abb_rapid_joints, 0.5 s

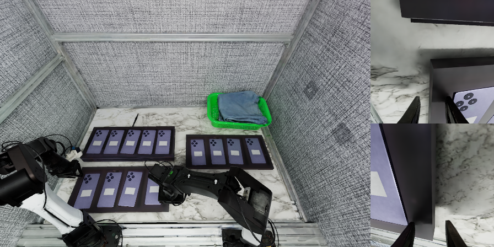R joints 62 107 66 -41 -11 61, 138 22 34, -9 20 -97, 2 -98 -21, 38. L joints 41 111 71 -59 6 38, 241 486 32, -5 -18 -98, 7 -98 18, 35. Camera -47 -58 800, 64 2 -77, 3 -100 0
T_ROB_R: MoveAbsJ [61.7,107.1,65.8,-40.8,-10.8,60.9], vmax, fine, tool0;
T_ROB_R: g_MoveTo 38.0;
T_ROB_L: MoveAbsJ [40.6,110.8,70.6,-59.1,6.3,37.5], vmax, fine, tool0;
T_ROB_L: g_MoveTo 34.5;

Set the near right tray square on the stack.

T_ROB_R: MoveAbsJ [62.1,107.6,65.2,-39.3,-10.4,61.2], vmax, fine, tool0;
T_ROB_R: g_MoveTo 39.0;
T_ROB_L: MoveAbsJ [40.8,111.5,70.4,-59.0,6.4,37.9], vmax, fine, tool0;
T_ROB_L: g_MoveTo 35.1;
